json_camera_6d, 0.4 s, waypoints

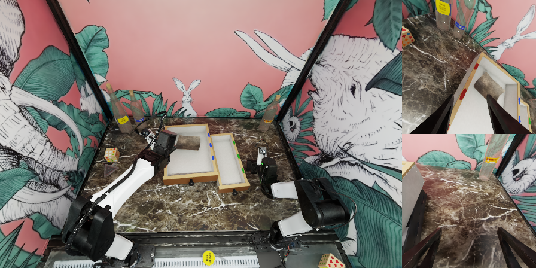R 309 139 951, 9 -39 92, 99 -1 -10, 94. L -179 55 820, -20 -19 96, 75 -66 3, 57. Camera 869, 5 -64 -77
{"right": {"position": [0.309, 0.139, 0.951], "rotation": [-0.050, -0.922, -0.384, 0.995, -0.013, -0.100], "gripper": 0.094}, "left": {"position": [-0.179, 0.055, 0.820], "rotation": [-0.625, -0.731, -0.274, 0.754, -0.657, 0.030], "gripper": 0.057}}

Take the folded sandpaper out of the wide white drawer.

{"right": {"position": [0.309, 0.139, 0.951], "rotation": [-0.050, -0.922, -0.384, 0.995, -0.013, -0.100], "gripper": 0.094}, "left": {"position": [-0.101, 0.043, 0.820], "rotation": [-0.935, -0.313, -0.166, 0.303, -0.949, 0.082], "gripper": 0.051}}
